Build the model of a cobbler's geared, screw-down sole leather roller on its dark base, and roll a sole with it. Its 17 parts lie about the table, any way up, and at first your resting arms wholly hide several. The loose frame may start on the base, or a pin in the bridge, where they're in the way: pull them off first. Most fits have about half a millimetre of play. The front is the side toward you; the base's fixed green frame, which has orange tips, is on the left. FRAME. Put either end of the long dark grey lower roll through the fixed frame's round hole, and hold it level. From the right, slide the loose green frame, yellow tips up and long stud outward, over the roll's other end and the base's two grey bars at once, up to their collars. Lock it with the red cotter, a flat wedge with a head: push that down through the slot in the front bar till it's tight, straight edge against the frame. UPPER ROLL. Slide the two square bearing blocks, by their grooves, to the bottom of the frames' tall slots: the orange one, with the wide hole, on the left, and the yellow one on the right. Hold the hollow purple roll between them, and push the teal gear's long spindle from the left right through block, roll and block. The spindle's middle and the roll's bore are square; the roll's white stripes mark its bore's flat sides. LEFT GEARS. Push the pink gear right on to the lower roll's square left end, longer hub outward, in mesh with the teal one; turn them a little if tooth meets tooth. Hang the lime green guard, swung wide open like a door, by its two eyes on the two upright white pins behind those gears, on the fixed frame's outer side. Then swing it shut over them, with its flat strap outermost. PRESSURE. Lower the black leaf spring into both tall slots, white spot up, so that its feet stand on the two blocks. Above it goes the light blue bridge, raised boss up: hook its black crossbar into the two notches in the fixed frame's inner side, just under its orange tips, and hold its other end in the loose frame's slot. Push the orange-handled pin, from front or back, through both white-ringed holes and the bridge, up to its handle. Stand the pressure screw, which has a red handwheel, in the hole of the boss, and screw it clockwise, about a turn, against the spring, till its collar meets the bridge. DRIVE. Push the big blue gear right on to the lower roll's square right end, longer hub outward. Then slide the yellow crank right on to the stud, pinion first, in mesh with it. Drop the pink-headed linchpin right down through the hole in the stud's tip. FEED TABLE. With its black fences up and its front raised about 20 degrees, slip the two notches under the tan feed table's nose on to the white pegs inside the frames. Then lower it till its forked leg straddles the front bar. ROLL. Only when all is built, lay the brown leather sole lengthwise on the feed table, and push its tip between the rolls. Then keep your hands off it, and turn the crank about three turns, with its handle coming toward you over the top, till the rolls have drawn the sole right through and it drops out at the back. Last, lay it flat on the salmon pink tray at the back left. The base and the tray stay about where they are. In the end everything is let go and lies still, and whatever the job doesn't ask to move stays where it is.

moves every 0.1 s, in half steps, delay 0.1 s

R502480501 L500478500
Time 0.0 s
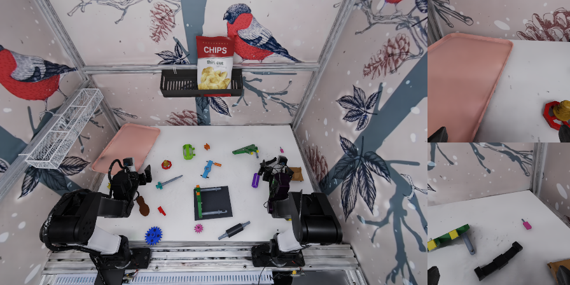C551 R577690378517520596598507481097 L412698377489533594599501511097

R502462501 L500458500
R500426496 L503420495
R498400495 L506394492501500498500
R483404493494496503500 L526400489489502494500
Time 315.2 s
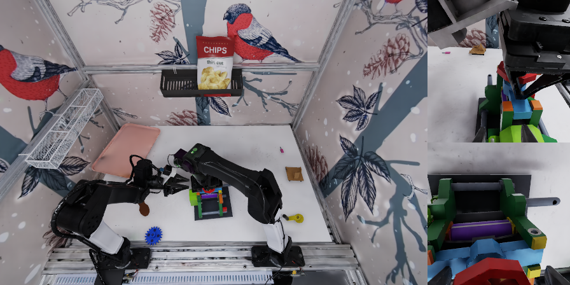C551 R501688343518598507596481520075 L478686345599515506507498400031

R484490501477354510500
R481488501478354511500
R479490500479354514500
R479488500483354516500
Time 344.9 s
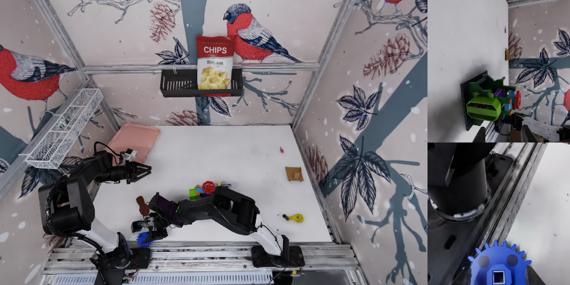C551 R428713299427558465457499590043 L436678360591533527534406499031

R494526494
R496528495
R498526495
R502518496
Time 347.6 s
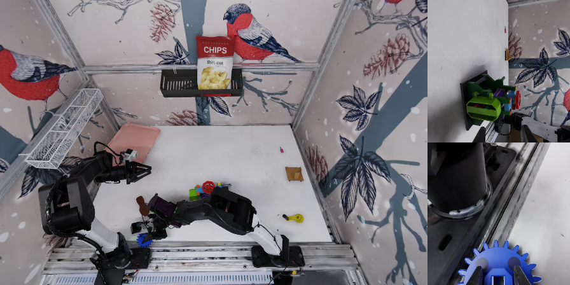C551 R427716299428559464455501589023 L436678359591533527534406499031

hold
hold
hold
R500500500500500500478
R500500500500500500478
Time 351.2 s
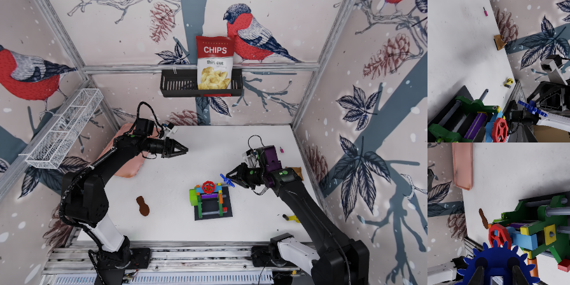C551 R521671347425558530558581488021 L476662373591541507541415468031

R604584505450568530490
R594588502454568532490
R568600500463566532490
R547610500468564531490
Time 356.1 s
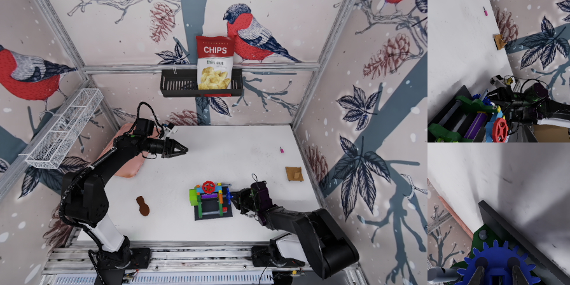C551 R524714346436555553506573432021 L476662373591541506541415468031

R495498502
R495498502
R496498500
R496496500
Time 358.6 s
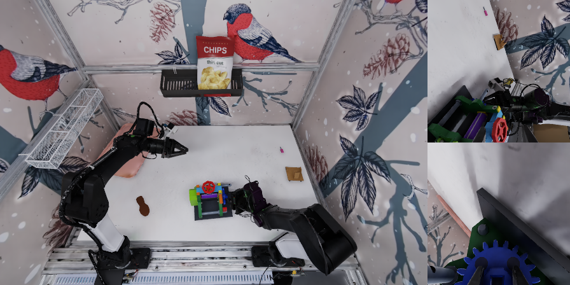C551 R519713346436556553506573432022 L476662373591541506541415468031

R490496497
R500500500500500500490
hold
R501500498
hold
R501500498500500500514
R503500499500500500514
R501500498500500500512
R504500502
R511494497
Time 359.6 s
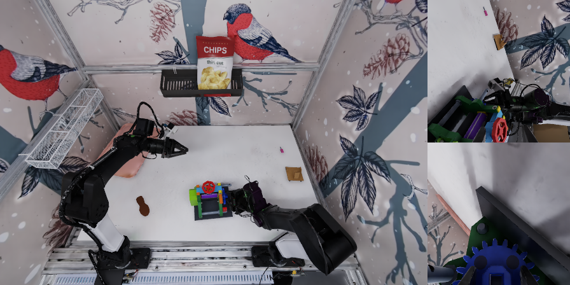C551 R518713346436556553507573431034 L476662373591541506541415468031

R518486491
R526480484
R534484479
R547494480496504491500
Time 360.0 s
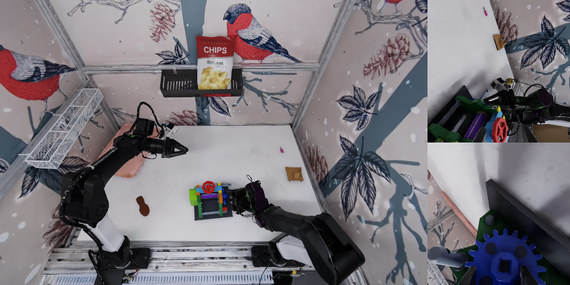C551 R519709345435553553505574433034 L476662373591541506541415468031

R559500483494508486500
R594516493483520468500
R626528506475532453500
R655524498466538441507
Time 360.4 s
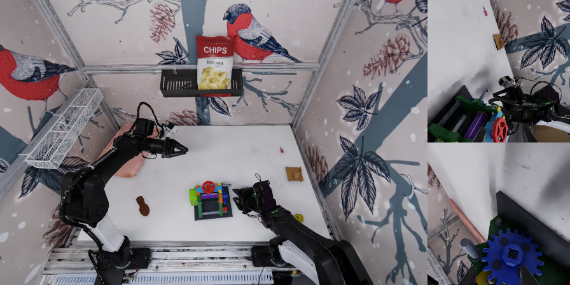C551 R529705345442557558503573432034 L476662373591541506541415468031

R672524482458540435507
R678522445450536433507
R675520416440534434500
R668514387432528439505
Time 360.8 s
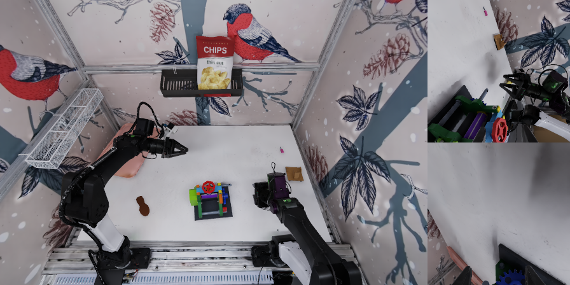C551 R554703347473576559503562422043 L476662373591541506541415468031

R660504372425524445500
R656502368418518454500
R651502369412512465500
R632520382415506480500
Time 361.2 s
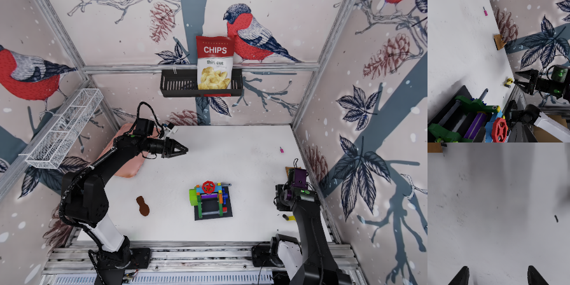C551 R580700335503593538497538407046 L476662373591541506541415468031

R612530394424498489500
R567544420447492497500
R535548446468488497500
R512536465481488497500
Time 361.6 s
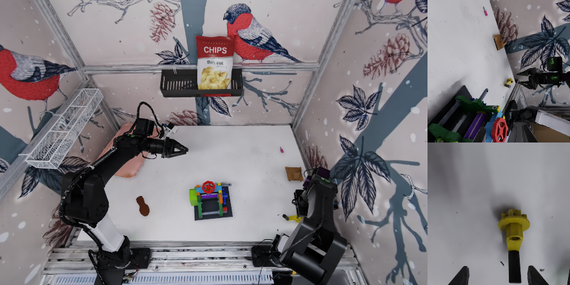C551 R598705323508599507492507401046 L476662373591541506541415468031

R502528470486492497500
R502516474488496498500
R501512476488498498500
R501512473488498498500
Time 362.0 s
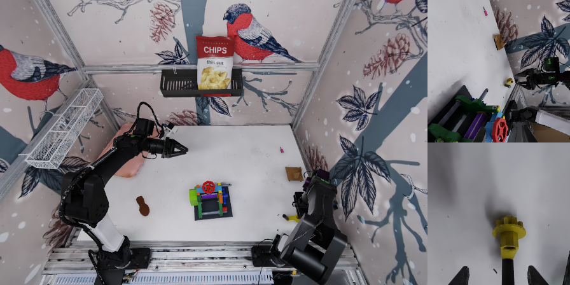C551 R598707323508600505496505400046 L476662373591541506541415468031

R501512473487498500500
R499510477488500501500
R499506484491500500500
R498504487
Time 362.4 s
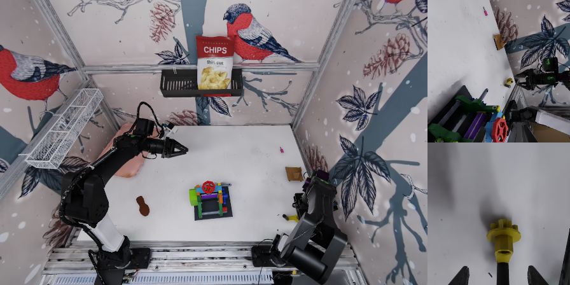C551 R599708321509600502497503400046 L476662373591541506541415468031

R497502489
R497502494
R497500496
hold
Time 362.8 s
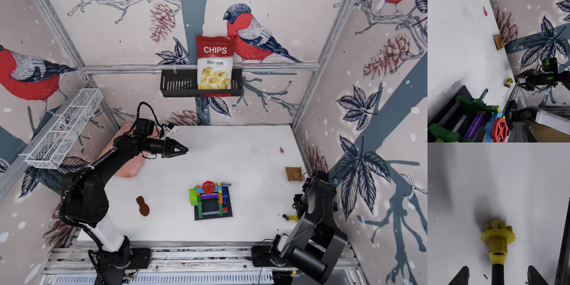C551 R599708320509600500497500400046 L476662373591541506541415468031

hold
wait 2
R499514502501500503500
R499526502502500505500
R501532503502500505500
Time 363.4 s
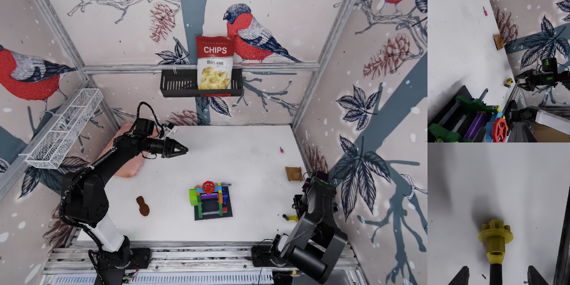C551 R598709319508600499497499400046 L476662373591541506541415468031

R502528510505500503500
R504522518509500500500
R504520518509500500500
R504520518509500500500
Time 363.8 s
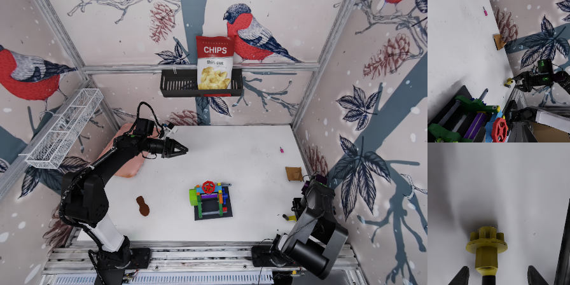C551 R598714317507600497496497400046 L476662373591541506541415468031

R502516517509498500500
R502514517509498500500
R502514517508498502500
R503512515508500502500
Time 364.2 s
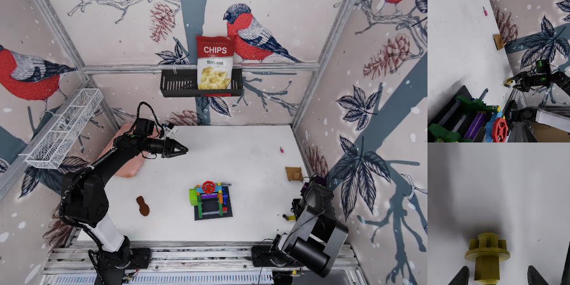C551 R598716318507600497497497400046 L476662373591541506541415468031

R501508514508500502500
R501504514506500501500
R499502515506500501500
R500500513506500501500
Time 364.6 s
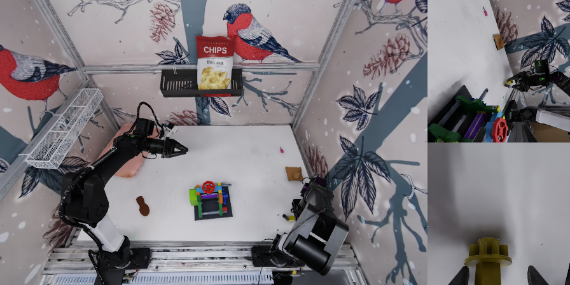C551 R599718318507600497496498400046 L476662373591541506541415468031

R500500513506500501500
R501500512506500501487
R500500509504500500487
R499500506503500499493
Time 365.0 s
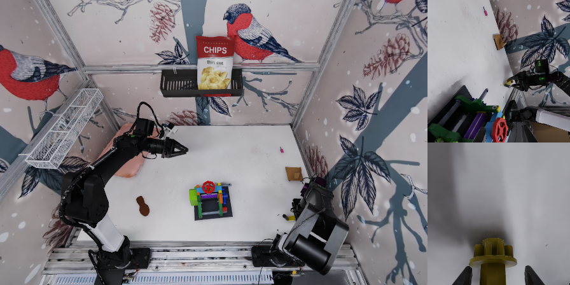C551 R599718319506600499496500400038 L476662373591541506541415468031

hold
hold
hold
R498500499500500500490
R498500499500500500490
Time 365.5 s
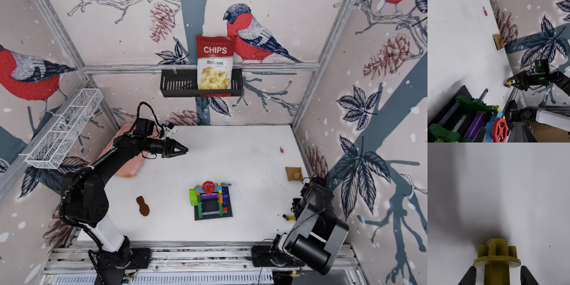C551 R599718320507600500496501400032 L476662373591541506541415468031

R498500499500500500494
hold
hold
hold
R500498500500500500476
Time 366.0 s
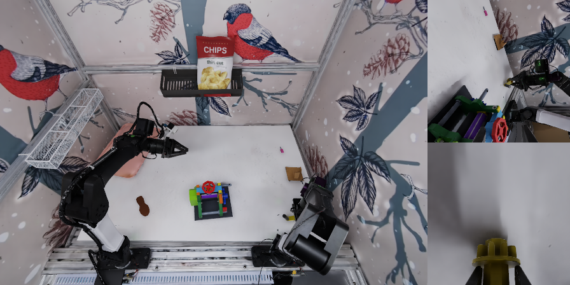C551 R599718319506600500497500400025 L476662373591541506541415468031

R500498500500500500476
R500498500500500500482
R500498500500500500482
R500498500500500500482
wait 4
R500474500
R500448500
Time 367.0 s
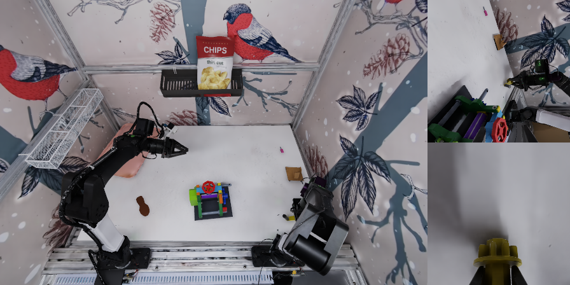C551 R599718319506600500497500400020 L476662373591541506541415468031

R491440513500478509490
R480444525499456515490
R463470528496432525490
R452488527495418531490
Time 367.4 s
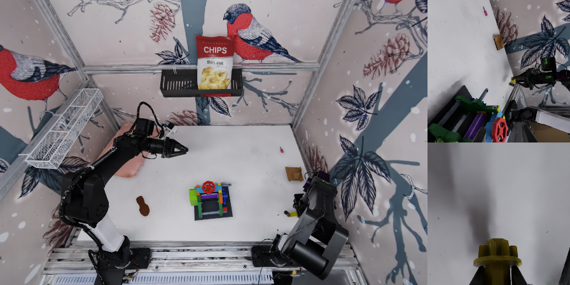C551 R598710322504600502507502400020 L476662373591541506541415468031

R448496529497412535490
R448496534502408535490
R448492538508408536490
R446492537512406538490
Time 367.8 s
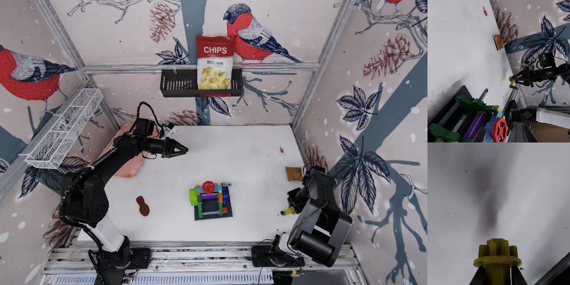C551 R591709327488599498545504411020 L476662373591541506541415468031

R445492536513408539490
R443490535517408541490
R441490534521408543490
R441488534522410543490
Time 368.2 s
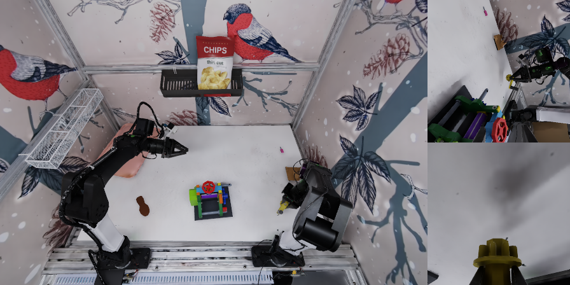C551 R583709333473596494577518438020 L476662373591541506541415468031

R438488535526410545490
R435486533528412546490
R433486532530414550490
R432484530532416551490
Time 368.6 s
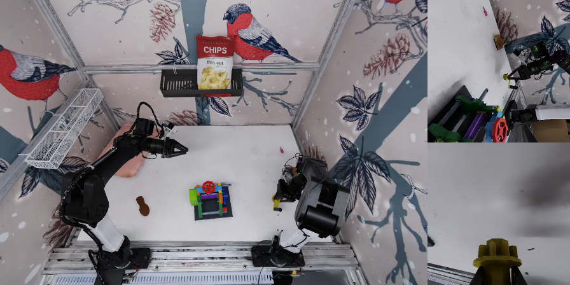C551 R574708339459591489590538477020 L476662373591541506541415468031

R432484530535418553490
R430482529539420555490
R430480529540424557490
R428480530542426558490
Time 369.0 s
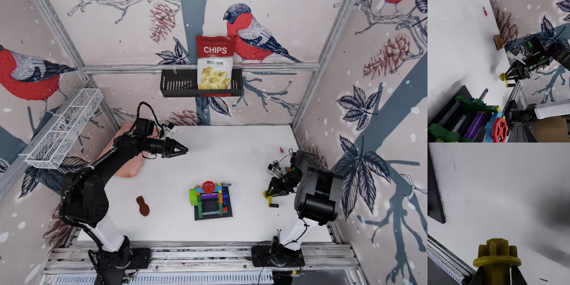C551 R565707344446582484580557520020 L476662373591541506541415468031

R428480530544428562490
R426478529546430563490
R425478526550436565490
R425476526550438567490
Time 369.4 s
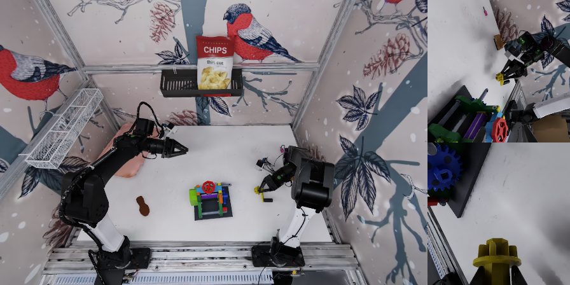C551 R555706349434572477551565557020 L476662373591541506541415468031

R425476526552444568490
R426478529552446568490
R423480525550456565490
R425482522545462560490
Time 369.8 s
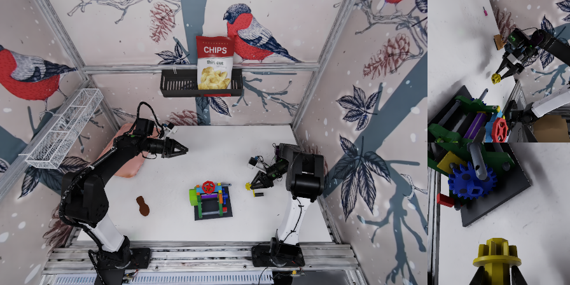C551 R545705353424559471512555582020 L476662373591541506541415468031

R425486510530478545490
R427488505517490532490
R447490501507498522490
R470492502501504514490
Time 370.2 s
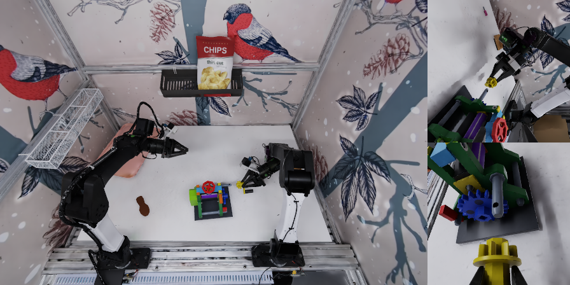C551 R534704354420550468490542590020 L476662373591541506541415468031

R488492505499506511490
R495492502497506510490
R496490500497506510490
R496490500495506509490
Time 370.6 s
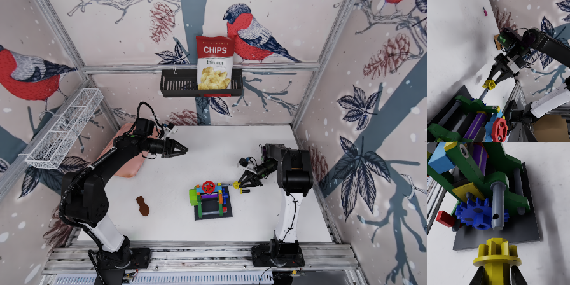C551 R532704354419549468488540591020 L476662373591541506541415468031

R496492500496506507490
R498494499497504505490
hold
hold
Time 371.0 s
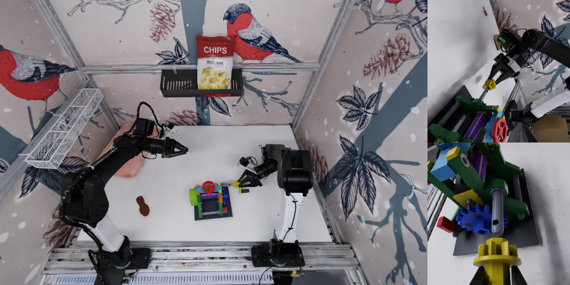C551 R531703355417546470489540591020 L476662373591541506541415468031

hold
hold
hold
R497502496504500500490
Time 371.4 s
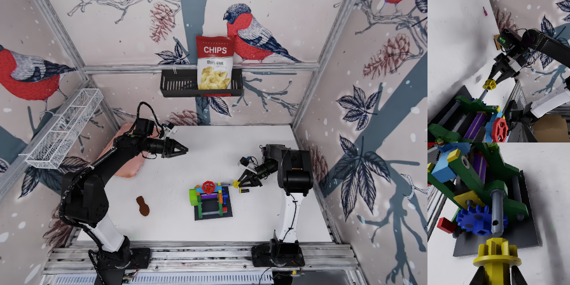C551 R531703355416545470489540591020 L476662373591541506541415468031

R494502499513500498490
R495500502514500499490
R494496511517500498490
R497496514514502499490
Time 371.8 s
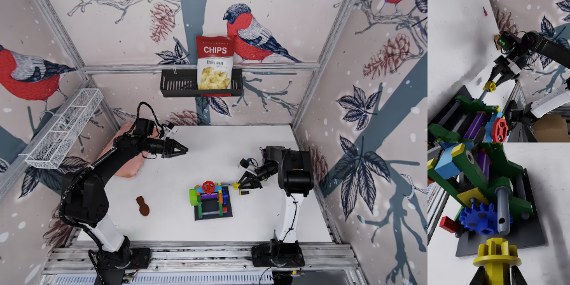C551 R531704353416546470489540591020 L476662373591541506541415468031

R496498512510502498490
R497498510507502499490
R499496511507500499490
R498496508505500498490
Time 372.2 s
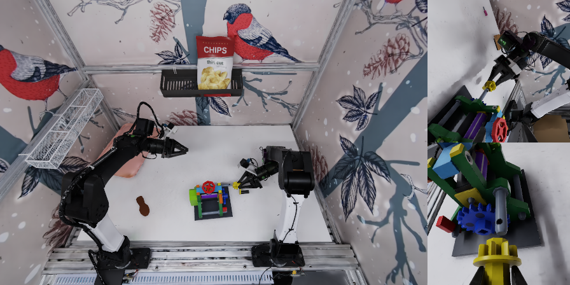C551 R531704354416546472490537592020 L476662373591541506541415468031

R498498508
R497498505
R498498504
hold
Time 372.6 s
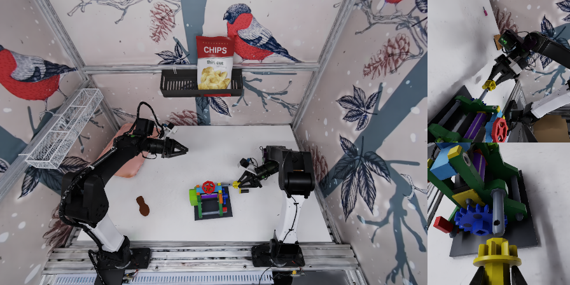C551 R531703354416547473490536593020 L476662373591541506541415468031

hold
hold
hold
hold
hold
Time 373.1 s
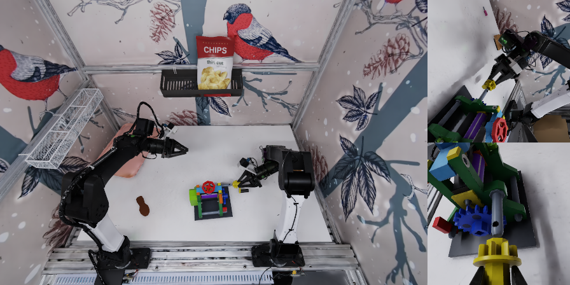C551 R530703355416547473490535593020 L476662373591541506541415468031

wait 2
R498500499
R495500497
R493500496
R492500498
R492500498
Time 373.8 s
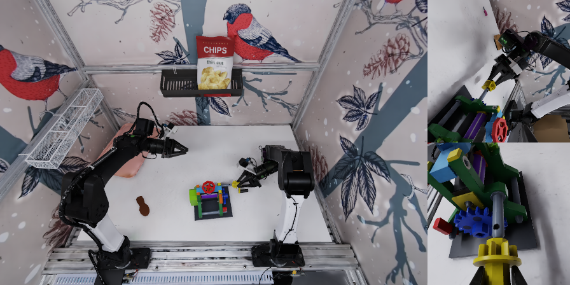C551 R530703354416548472489535593020 L476662373591541506541415468031

R492502498
R491504500
R490506497
R486504497
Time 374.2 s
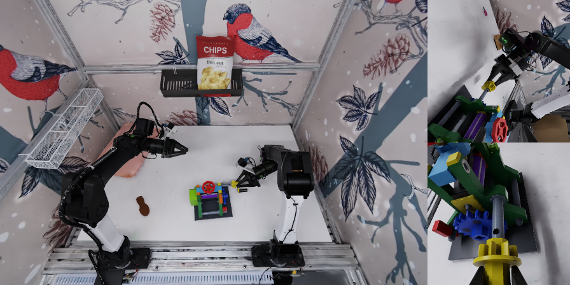C551 R529703355417548472489535593020 L476662373591541506541415468031

R482504495
R480502494
R481500497
R481500497500504504490
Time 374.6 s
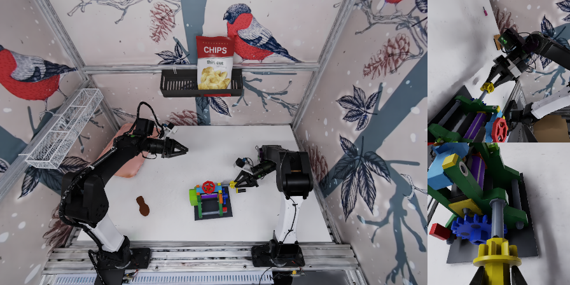C551 R526703354418549472489535593020 L476662373591541506541415468031

R480500496499504506490
R480500496499504506490
R480500496497504505490
R480500496497504505490
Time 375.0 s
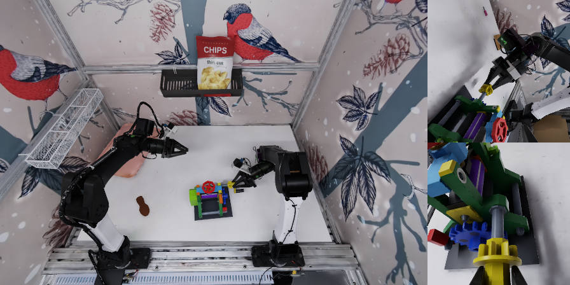C551 R524703354418549472489534593020 L476662373591541506541415468031

R480500496497504505490
R477500497499504506490
R472500497499502506490
R471500496501502507490
